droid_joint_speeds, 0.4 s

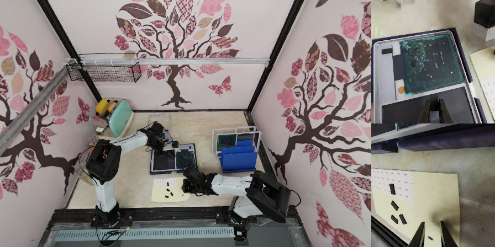R joints 56 78 26 -7 -9 57, 135 -51 20, 15 50 -85, 8 -86 -50, 19. L joints -27 113 77 -40 39 65, 310 19 72, -12 -64 -76, -99 16 3, 10. Camera -127 -62 892, 64 0 -77, -2 -100 -1

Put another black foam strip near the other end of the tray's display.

[0.00, 0.00, 0.00, 0.00, 0.00, 0.00, 0.80, 0.00, 0.28, 0.34, 0.15, -0.10, -0.34, 0.93]
